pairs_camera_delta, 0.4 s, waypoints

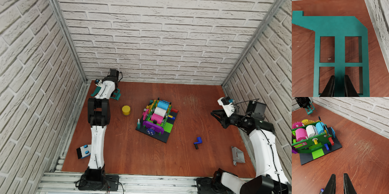R 361 86 777, -54 -19 82, 78 -48 40, 15. L -275 -43 1092, -39 18 90, 37 -87 33, 16. Camera 905, 4 -61 -79

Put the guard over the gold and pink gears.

R: position x=-1 y=+1 z=+0 rotation rx=-0.5 ry=-0.3 rz=-0.3 grip=-1 | L: position x=+2 y=-7 z=-9 rotation rx=+0.1 ry=-0.1 rz=-0.2 grip=-11
